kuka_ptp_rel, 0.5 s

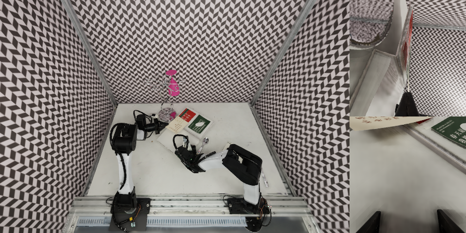R joints 58 113 53 11 41 31, 323 2 26, 82 7 -57, 14 -99 7, 65. L joints -2 132 68 44 69 -75, 479 130 67, 31 -94 -13, 11 -10 99, 1. Camera -108 61 881, 63 1 -78, 0 -100 -1

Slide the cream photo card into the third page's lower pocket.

R: PTP_REL {A1 0.11, A2 -0.07, A3 -0.03, A4 -0.06, A5 0.50, A6 0.14}
L: PTP_REL {A1 -0.01, A2 -0.11, A3 -0.13, A4 -0.12, A5 -0.04, A6 0.10}
L: GRIP(0.0)
